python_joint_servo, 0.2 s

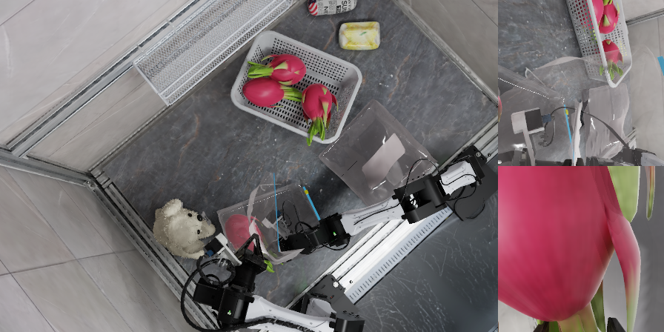R joints 72 143 96 17 1 81, 207 316 30, 29 82 -50, -3 -51 -86, 39. L joints 34 82 70 -82 60 26, 270 314 239, 45 -73 -51, -5 -59 81, 2. Camera 305 304 1351, 11 -9 -99, -65 -76 0
right.servo_j([1.262, 2.489, 1.670, 0.297, 0.017, 1.417])
right.gripper.move(0.039)
left.servo_j([0.600, 1.439, 1.225, -1.436, 1.040, 0.454])
left.gripper.move(0.002)

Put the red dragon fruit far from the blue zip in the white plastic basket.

right.servo_j([1.264, 2.511, 1.683, 0.343, 0.034, 1.431])
right.gripper.move(0.040)
left.gripper.move(0.000)
